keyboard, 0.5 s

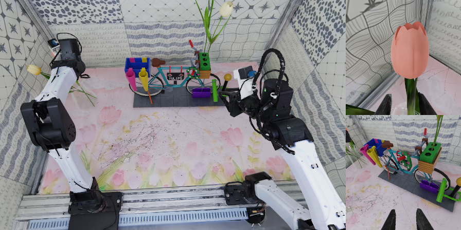R 174 540 410, -55 38 75, 83 16 53, 22. L -485 637 631, -66 54 52, 67 11 74, 31. Camera 858, -1 86 51, 100 1 0

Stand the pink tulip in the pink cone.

L> a5 f4 w4
